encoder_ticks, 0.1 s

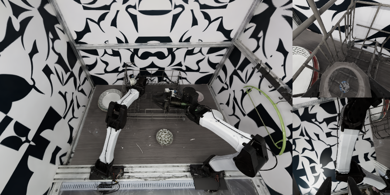R joints 33 80 64 8 -40 97, 303 14 344, 30 95 -10, -24 -3 -97, 22. L joints -21 138 119 -28 -44 -32, 596 181 131, 71 45 -55, 49 -87 -8, 68. Camera -120 67 885, 63 -1 -78, -2 -100 0
2420,2954,2771,2143,1590,3157,22,1810,3613,3404,1727,1549,1686,68

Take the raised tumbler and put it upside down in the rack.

2420,2954,2771,2143,1590,3157,22,1810,3612,3404,1725,1549,1686,28
